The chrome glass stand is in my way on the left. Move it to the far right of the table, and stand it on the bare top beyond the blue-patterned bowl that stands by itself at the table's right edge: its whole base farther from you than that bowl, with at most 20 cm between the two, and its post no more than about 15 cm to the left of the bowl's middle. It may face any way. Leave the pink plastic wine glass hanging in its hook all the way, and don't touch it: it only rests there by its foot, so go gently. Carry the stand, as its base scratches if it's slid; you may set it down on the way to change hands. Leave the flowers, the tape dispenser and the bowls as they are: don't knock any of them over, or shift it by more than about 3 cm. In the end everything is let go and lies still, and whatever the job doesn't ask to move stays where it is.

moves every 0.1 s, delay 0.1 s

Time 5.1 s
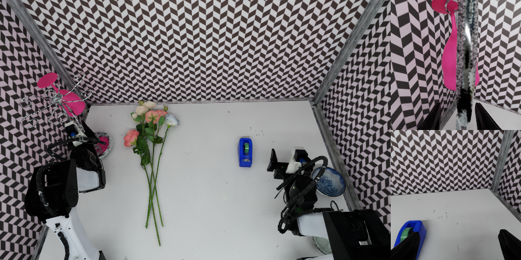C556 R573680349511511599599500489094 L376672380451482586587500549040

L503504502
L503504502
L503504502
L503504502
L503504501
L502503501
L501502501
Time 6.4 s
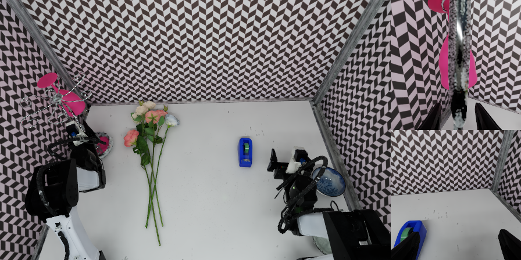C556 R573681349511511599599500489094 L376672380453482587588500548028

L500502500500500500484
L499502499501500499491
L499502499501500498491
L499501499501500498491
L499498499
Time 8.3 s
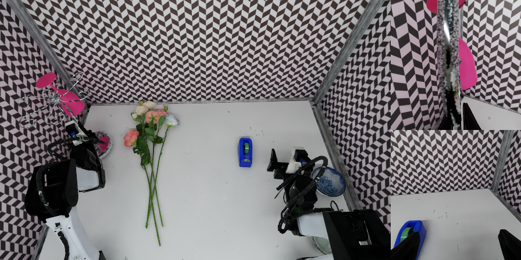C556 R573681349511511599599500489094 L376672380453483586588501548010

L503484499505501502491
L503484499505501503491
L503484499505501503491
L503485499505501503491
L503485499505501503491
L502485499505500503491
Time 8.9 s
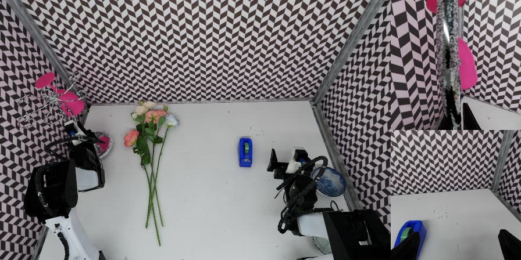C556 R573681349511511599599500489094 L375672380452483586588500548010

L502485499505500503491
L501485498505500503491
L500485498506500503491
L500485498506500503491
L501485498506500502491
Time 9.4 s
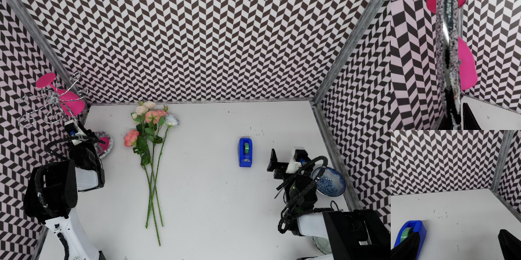C556 R573681349511511599599500489094 L376672381453484587588500548010

L501485498506500502491
L501485497506500502491
L500485497506500502491
L500483497506500502491
L501480497506499502491
L501470497506499502491
L500461496506499502491
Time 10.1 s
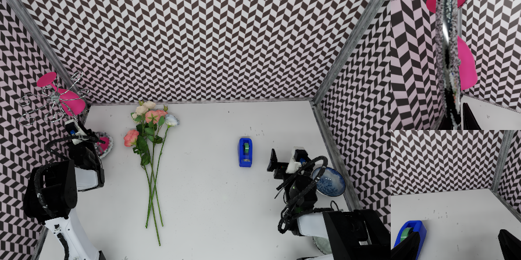C556 R573681349511511599599500489094 L376672381453485587588501547010

L500444496506499502491
L502431496506499502491
L506427498504500502491
L511432500500500502491
L520450502496501501491
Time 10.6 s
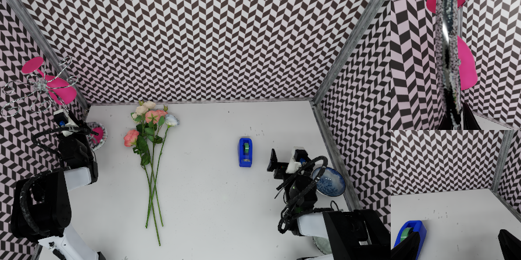C556 R573681349511511599599500489094 L377650379454478586588500547010

L526468504492502500491
L534490506490503500491
L538504506489503500491
L528510505490502500491
L528509503492502500491
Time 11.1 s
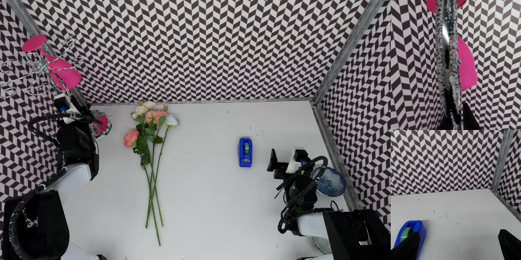C556 R573681349511511599599500489094 L391636380460478589591501541010

L530505499494502500491
L531502497496501501491
L536500495498502501491
L540502495498503501491
L541505495498503501491
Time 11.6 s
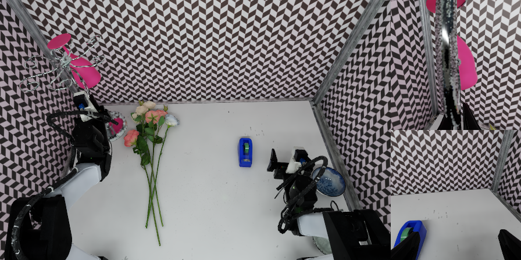C556 R573681349511511599599500489094 L406636381467482593594502534010

L540506496497503501491
L539506495498502501491
L538505495498502501491
L538505496498502501491
L539504497498503501491
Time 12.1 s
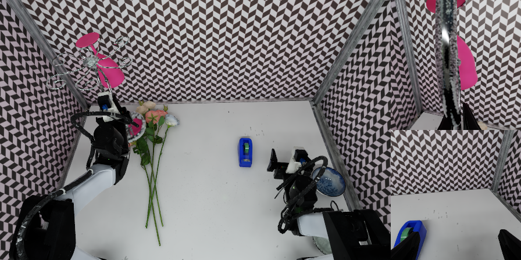C556 R573681349511511599599500489094 L425636380475482595597502525010

L540504498499503502491
L540503500499503502491
L541503502499503502491
L542503505499503501491
L544505507499503501491
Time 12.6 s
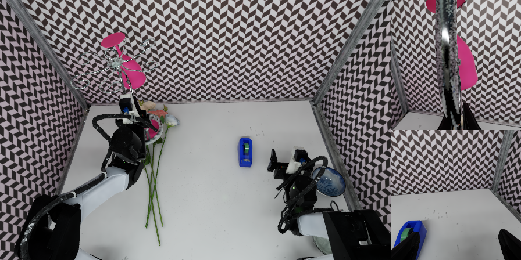C556 R573681349511511599599500489094 L443635377484482597598503517010

L545509508498503501491
L546512507498503502491
L546513507497503503491
L546512507497504503491
L543510507498504503491
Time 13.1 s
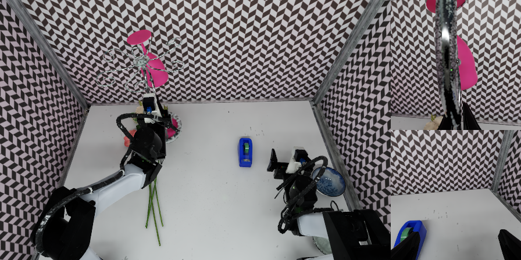C556 R573681349511511599599500489094 L461635377491481598600502509010

L543513507498504503491
L544518507497504503491
L536520507497502503491
L534528506496502503491
L533534506497502504491
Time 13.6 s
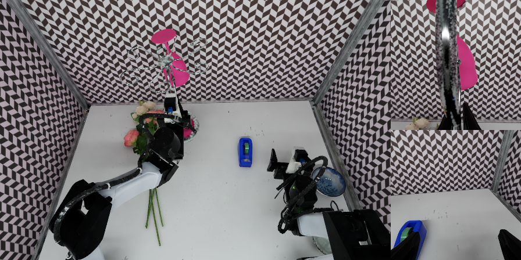C556 R573681349511511599599500489094 L477636377498481598600501502010

L528543507497502503491
L526550506498502503491
L518543505498501503491
L512544504498500503491
L507546503
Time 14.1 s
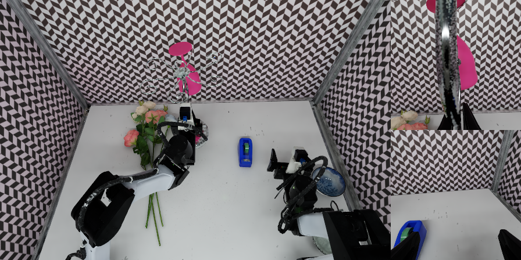C556 R573681349511511599599500489094 L486648378502482598600502499010

L505541502
L504547501498500503491
L504550500497500504491
L503546499496501504491
L503546499496501505491
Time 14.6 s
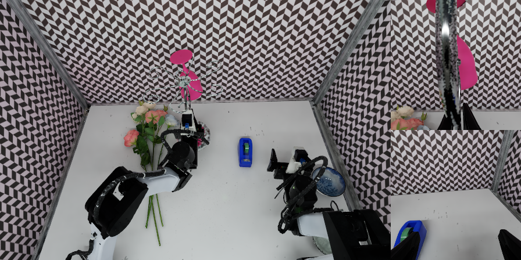C556 R573681349511511599599500489094 L487656379500479598600500500010

L503543499495501505491
L503539499496501504491
L503539499496501505491
L503539499495501505491
L503539500495501505491
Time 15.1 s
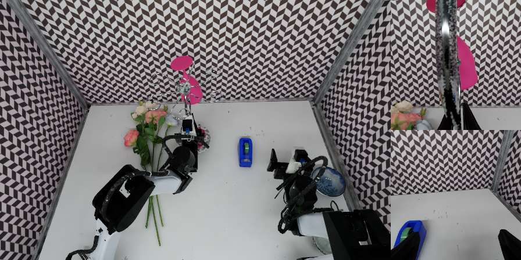C556 R573681349511511599599500489094 L487661379500478598600499500010

L503540500494501506491
L503540500494501506491
L503538500494501506491
L503536499493501507491
L503535499493501507491
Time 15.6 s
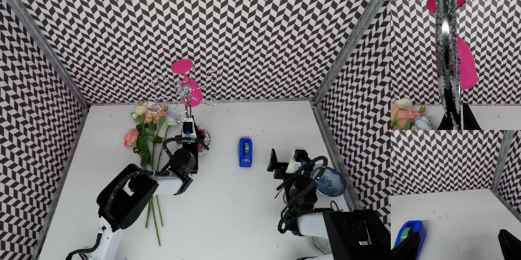C556 R573681349511511599599500489094 L487665379500479598600500500010

L502533499494501506491
L503532499494501506491
L503532499494501506491
L503532499494501506491
L503532499494501506491
L503532499494501506491
L503530500494501506491
L503522500495501505491
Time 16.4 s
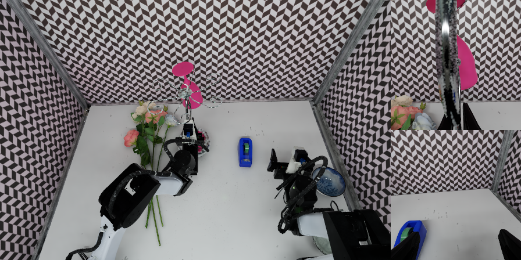C556 R573681349511511599599500489094 L487669378501481598600501500010

L503510500497500504491
L502503500498500502491
L502503500
L501503501
L501503501
L501503501
L501503501
L501503501
L501503501
L501503501
L501503501
R500500500500500500467 L501503501498500502540
R500500500500500500467 L501503501498500502540
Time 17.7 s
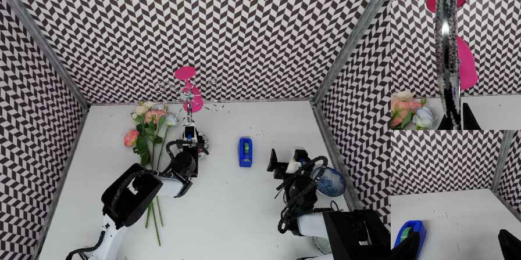C556 R573681349511511599599500489086 L487672378502482598600503499016

R500500500500500500482 L500505500498500502528
L498515501496499503500
L498522502495499504500
L498522502495499504500
L498522502495499504500
L498521501495499504500
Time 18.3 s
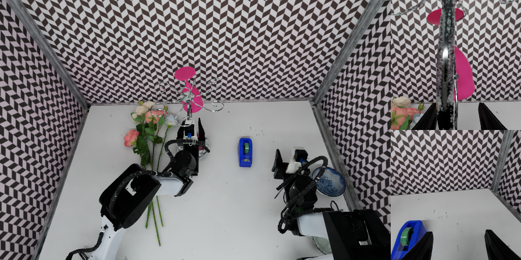C556 R573681349511511599599500489061 L488667378502479598600501498049

L498520499495499504500
L498517498496499503500
R497499500 L497513489495499502500
R493499501 L497509480495499500500
R487497501 L498505466493499499500
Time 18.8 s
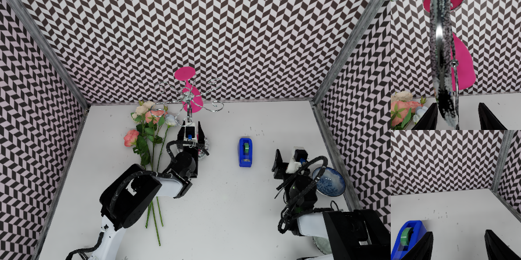C556 R573681349511511599599500489061 L487674377503485599600506498049

R481496502501500500500 L499491458494499496500
R483495503 L498477462497499493500
R478491504503502500500 L494475463498498491500
R472490506503502500500 L490482462497497492500
R472491505502502500500 L490490464496497494500
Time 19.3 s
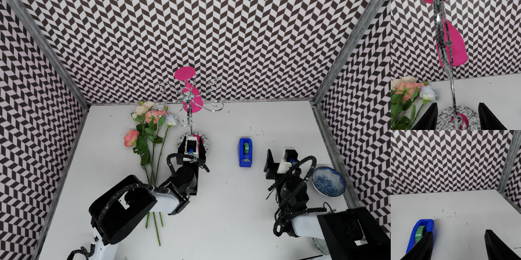C556 R563680349507510599600500493061 L488676361505495600600507495049

R471492506502503500500 L487490470497497494500
R470493506502504500500 L481488478499497494500
R464494506501503500500 L476488480499497494500
R478496504501504500500 L482487486501497494500
R480496504501505500500 L478486491501498494500
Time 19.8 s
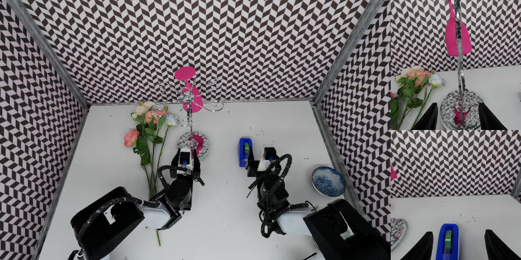C556 R547676351504507600600500496061 L483677350504501600600507496049

R475498505501505500500 L473487493501498494500
R465496506501503500500 L464488493501499495500
R473496504 L472486497502499494500
R476497504501503499500 L470486499503500494500
R473500504501504499500 L468487498502501494500
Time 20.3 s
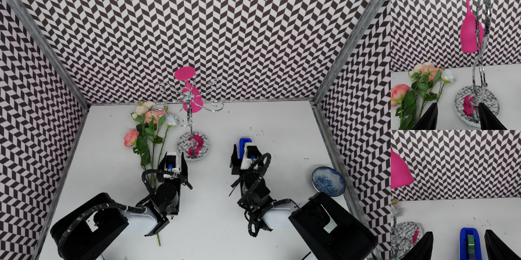C556 R534675352504505600600500496061 L472677347501504600600507498049

R463500505501503499500 L458487497502501494500
R471499503 L469483498503501494500
R474498504502503499500 L472485498503502494500
R472500504502503498500 L470489497502503495500
R462500505502502498500 L461491496502502496500
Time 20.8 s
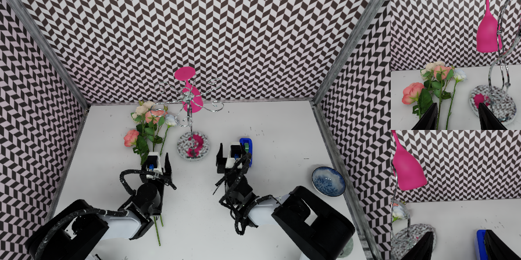C556 R522675354504503600600500496061 L457676346501505600600505499049

R470498503 L470489498502502496500
R471496503 L476489498503503496500
R470498504502502499500 L476491497503504496500
R462500505 L468493496502503496500
R472503502 L479490497503503496500
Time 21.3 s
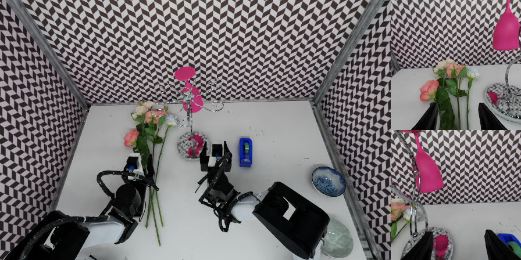C556 R507674356503500600600501497061 L442676345499506600600505500049

R477503502500501498500 L488488498504504496500
R481504502500502498500 L493490499503504497500
R477504503 L490492498502503497500
R478505501500501497500 L489490498503501497500
R486505501500501497500 L494490498503501497500
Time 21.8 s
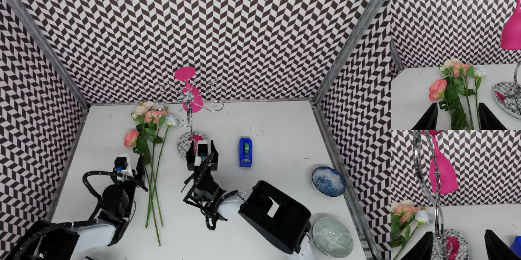C556 R496673356502498600600502498061 L435675345501506600600504499049

R489505501499501497500 L497492498503501497500
R490504502 L498492498503501497500
R488502501 L496491499503501497500
R487503501 L496490499504500497500
R488506500499500497500 L496489499504500497500
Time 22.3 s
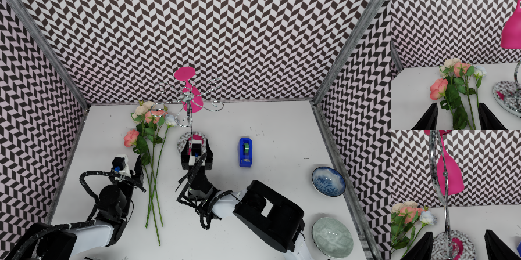C556 R492673357502497600600502498061 L434676345502507600600504498049

R491507500499500497500 L498489499504500497500
R492507500499501497500 L498489499504500497500
R492505501 L498489499504500497500
R492503501 L497489499504500497500
R494503500 L498490499504500497500
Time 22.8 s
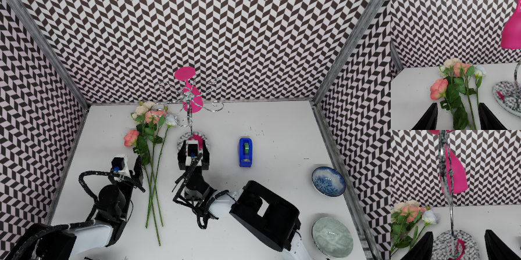C556 R490674357502497600600501498061 L434676345503506600600503497049

R496505500499500497500 L499492499503500498500
R497505500499500497500 L500494500
R497505500499500497500 L500496500
R496505500 L500498500
R497505500
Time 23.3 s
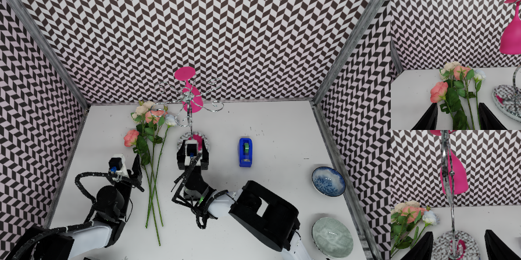C556 R489674357502497600600500498061 L434673344503503600600501497049

R497503499
R499501499
hold
hold
hold
R500499503500500501480
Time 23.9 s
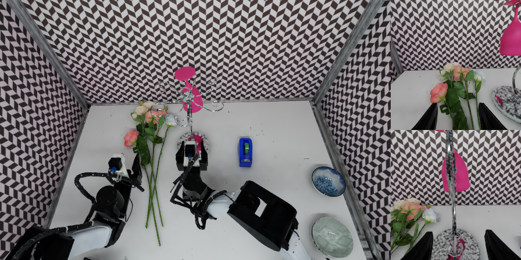C556 R489675357502497600600498498061 L434673344503503600600501497049

R500499505501501501480
R498498514502501501489
R498498522503501501500
R498497530504502501500
R501495533505502501500
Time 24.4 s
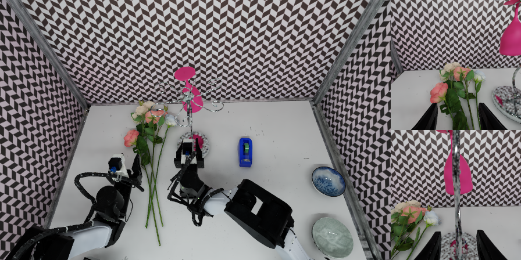C556 R486675361504496600600499496041 L434673344503503600600501497049

R501495528505500501500
R500495523506499501500
R499495519506498501500
R498494517506498502500
R500494515506498501500
